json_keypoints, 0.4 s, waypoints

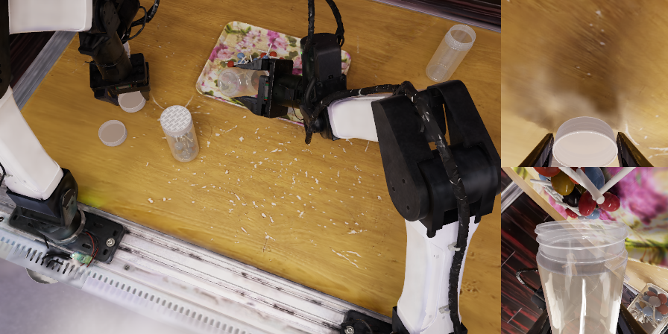R 350 100 85, 14 92 -37, -72 -16 -67, 55. L 281 319 21, 2 -3 -100, 50 -86 3, 56. Camera -97 -81 735, 40 15 -91, 34 -94 0
{"right": {"points": [334.0, -9.9, 129.8, 377.5, 106.4, 110.0, 323.4, 94.2, 60.1]}, "left": {"points": [279.1, 322.6, 141.4, 300.4, 286.8, 22.6, 262.3, 352.1, 20.2]}}

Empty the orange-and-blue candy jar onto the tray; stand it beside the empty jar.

{"right": {"points": [334.4, -4.7, 147.1, 365.3, 108.4, 116.5, 341.1, 103.7, 93.3]}, "left": {"points": [279.7, 322.4, 135.5, 288.1, 306.3, 15.6, 271.1, 336.7, 15.4]}}
